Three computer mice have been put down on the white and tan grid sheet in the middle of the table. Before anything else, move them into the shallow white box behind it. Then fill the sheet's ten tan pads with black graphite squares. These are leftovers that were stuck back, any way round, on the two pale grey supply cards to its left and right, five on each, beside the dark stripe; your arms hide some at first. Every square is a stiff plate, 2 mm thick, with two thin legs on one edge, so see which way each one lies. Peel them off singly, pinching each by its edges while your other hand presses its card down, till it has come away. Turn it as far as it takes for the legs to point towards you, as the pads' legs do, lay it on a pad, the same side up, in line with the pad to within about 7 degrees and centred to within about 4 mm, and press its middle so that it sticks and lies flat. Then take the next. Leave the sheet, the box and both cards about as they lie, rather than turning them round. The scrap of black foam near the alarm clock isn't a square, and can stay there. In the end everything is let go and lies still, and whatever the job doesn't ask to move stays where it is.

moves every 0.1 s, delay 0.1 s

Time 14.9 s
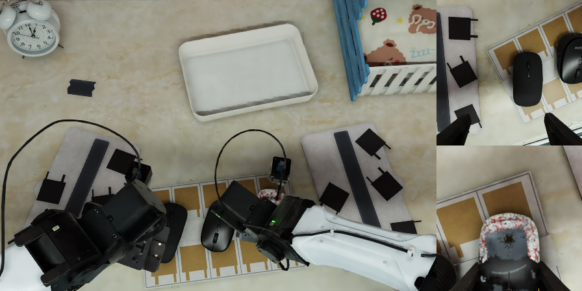C567 R527714306509594534598498481056 L468692295510593534595502468081

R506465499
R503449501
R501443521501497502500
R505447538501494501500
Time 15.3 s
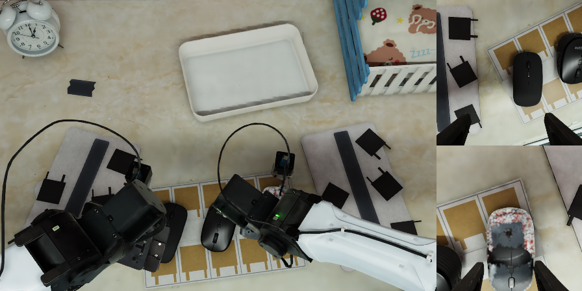C567 R528706306510594534598497481053 L468692295510593534595502468081

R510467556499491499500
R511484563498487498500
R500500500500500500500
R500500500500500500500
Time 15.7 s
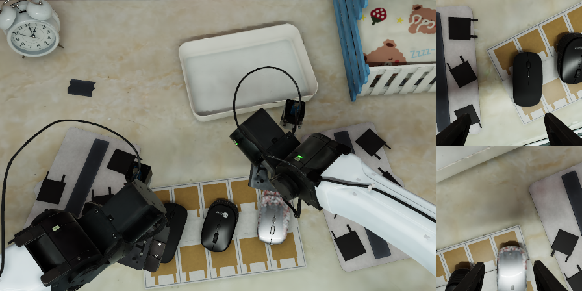C567 R533696326509593535598498481052 L468692295510593534595502468081

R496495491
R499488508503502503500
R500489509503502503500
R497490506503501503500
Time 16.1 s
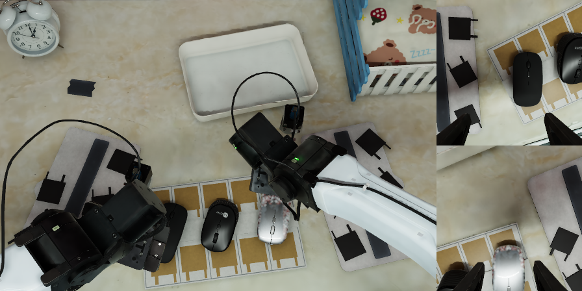C567 R532697322510594533598496482052 L468692295510593534595502468081

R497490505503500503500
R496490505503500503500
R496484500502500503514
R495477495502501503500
